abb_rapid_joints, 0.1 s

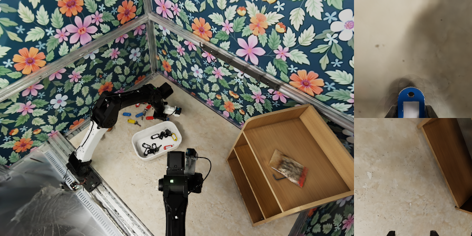R joints 42 83 76 -63 30 6, 292 -155 214, 55 -17 -82, 38 -82 43, 33. L joints -5 137 113 -55 9 52, 501 238 24, 16 -16 -97, -84 -54 -5, 22. Camera 60 -259 1010, 41 37 -83, 67 -74 0
T_ROB_R: MoveAbsJ [42.1,82.5,76.4,-62.7,29.8,5.6], vmax, fine, tool0;
T_ROB_R: g_MoveTo 32.9;
T_ROB_L: MoveAbsJ [-5.1,136.7,112.8,-55.3,9.0,51.6], vmax, fine, tool0;
T_ROB_L: g_MoveTo 22.3;

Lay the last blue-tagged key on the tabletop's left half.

T_ROB_R: g_MoveTo 33.6;
T_ROB_L: MoveAbsJ [-4.9,137.8,113.7,-54.1,8.5,50.5], vmax, fine, tool0;
T_ROB_L: g_MoveTo 34.6;
